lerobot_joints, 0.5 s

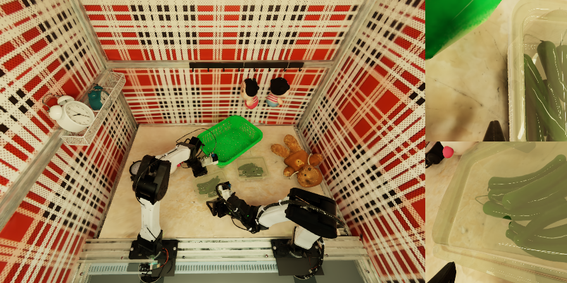R joints 65 98 27 40 10 43, 194 46 40, 51 69 -52, 46 -73 -51, 72. L joints -23 116 82 -48 26 45, 341 90 40, -8 -45 -89, -93 -30 23, 0. Camera -118 59 880, 64 -1 -77, -1 -100 1
{"right_j1.pos": 65.2, "right_j2.pos": 98.5, "right_j3.pos": 27.0, "right_j4.pos": 39.8, "right_j5.pos": 9.6, "right_j6.pos": 42.9, "right_grip.pos": 76, "left_j1.pos": -22.5, "left_j2.pos": 116.4, "left_j3.pos": 81.6, "left_j4.pos": -48.4, "left_j5.pos": 25.7, "left_j6.pos": 45.3, "left_grip.pos": 0}

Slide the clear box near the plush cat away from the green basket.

{"right_j1.pos": 71.3, "right_j2.pos": 98.7, "right_j3.pos": 27.6, "right_j4.pos": 40.4, "right_j5.pos": 11.4, "right_j6.pos": 41.9, "right_grip.pos": 76, "left_j1.pos": -22.9, "left_j2.pos": 105.0, "left_j3.pos": 69.8, "left_j4.pos": -54.5, "left_j5.pos": 17.9, "left_j6.pos": 38.8, "left_grip.pos": 0}
